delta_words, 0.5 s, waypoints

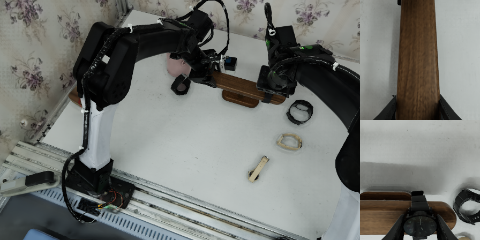R 277 613 470, 14 91 40, 95 -2 -30, 41. L 112 634 521, 60 80 0, -33 24 -91, 49. Camera 714, -1 87 50, 100 1 0

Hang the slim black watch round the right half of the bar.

R left 17 down 2 away 5 tipnear 1 cw 2 tipright 1 close 5 L right 0 close 5
